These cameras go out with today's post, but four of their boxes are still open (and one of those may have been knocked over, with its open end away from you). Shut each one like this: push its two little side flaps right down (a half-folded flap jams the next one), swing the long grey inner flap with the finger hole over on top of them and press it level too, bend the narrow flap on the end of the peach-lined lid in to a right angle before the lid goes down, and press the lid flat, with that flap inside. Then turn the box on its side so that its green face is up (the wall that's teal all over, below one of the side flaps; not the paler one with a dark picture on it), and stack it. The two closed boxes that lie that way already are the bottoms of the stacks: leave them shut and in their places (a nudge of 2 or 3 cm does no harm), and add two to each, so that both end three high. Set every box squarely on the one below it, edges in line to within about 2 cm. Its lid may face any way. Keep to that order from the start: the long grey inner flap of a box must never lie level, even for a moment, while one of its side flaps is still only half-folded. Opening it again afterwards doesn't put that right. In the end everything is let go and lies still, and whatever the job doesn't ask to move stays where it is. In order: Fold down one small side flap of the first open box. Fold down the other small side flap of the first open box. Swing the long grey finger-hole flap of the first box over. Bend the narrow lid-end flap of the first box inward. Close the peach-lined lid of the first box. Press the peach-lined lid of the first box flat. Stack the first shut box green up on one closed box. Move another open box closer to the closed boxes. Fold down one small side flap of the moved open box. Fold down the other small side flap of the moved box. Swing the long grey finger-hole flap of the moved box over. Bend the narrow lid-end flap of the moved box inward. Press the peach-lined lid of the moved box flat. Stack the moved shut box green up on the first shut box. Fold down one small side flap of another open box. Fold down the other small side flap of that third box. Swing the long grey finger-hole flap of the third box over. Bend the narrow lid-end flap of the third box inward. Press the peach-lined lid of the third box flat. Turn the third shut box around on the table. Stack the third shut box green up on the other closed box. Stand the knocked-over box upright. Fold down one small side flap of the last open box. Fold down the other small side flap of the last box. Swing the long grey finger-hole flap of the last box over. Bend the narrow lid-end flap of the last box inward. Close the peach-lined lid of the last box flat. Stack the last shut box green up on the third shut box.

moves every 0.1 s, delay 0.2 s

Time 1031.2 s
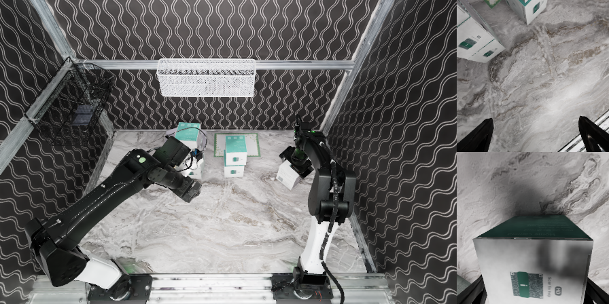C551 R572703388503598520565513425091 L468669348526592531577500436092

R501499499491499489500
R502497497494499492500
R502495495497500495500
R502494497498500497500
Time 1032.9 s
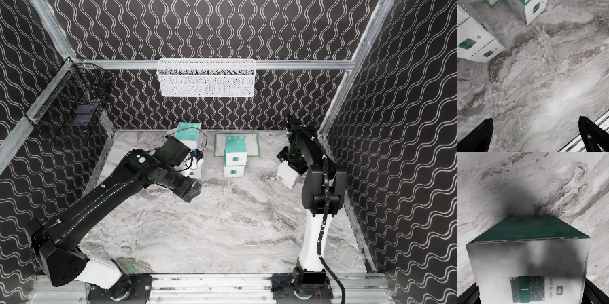C551 R572704389514598510567498426086 L468669348526592531577500436092

R505460499504500497490
R506455505507500497490
R506454511508499497495
R499452524519494491495
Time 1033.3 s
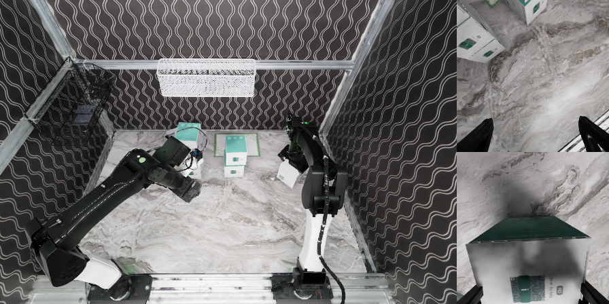C551 R572699389515598510567497426081 L468669348526592531577500436092

R493451535529488486495
R484449535536484482505
R478435536542482481500
R477420536547484481500
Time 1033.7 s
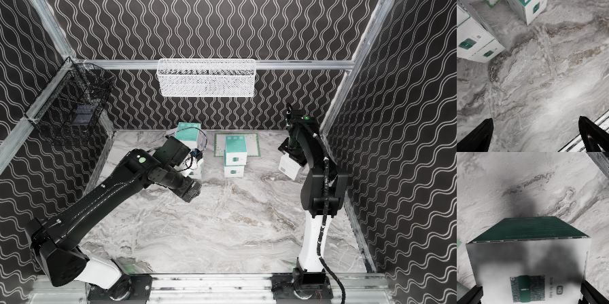C551 R571692393522595520571499430081 L468669348526592531577500436092

R478413536550486481500
R478412531551488482500
R478411526551490484500
R479407520552493486500
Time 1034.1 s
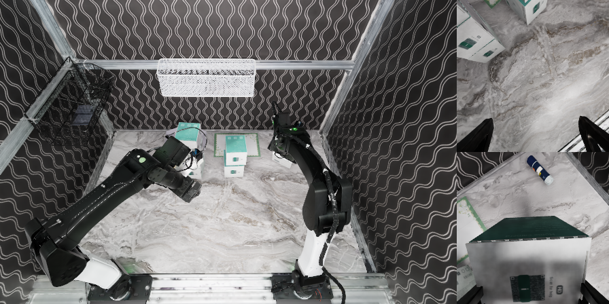C551 R561681396529581551584504446081 L468669348526592531577500436092

R479401515554495488500
R479396508556496491500
R479393502557497494500
R477393496557498497500
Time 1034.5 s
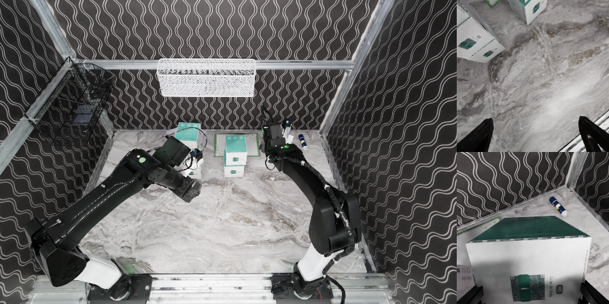C551 R552671397530557577592505460081 L468669348526592531577500436092

R476394490557498499500
R469402487555496501500
R465409485553493502500
R455416485551489502500
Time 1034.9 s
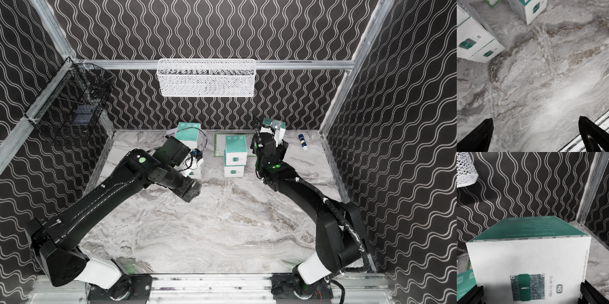C551 R541660397526526593596507472081 L468669348526592531577500436092

R447423486549485502500
R442439490544483501500
R441452491539482499500
R454457490534484500500
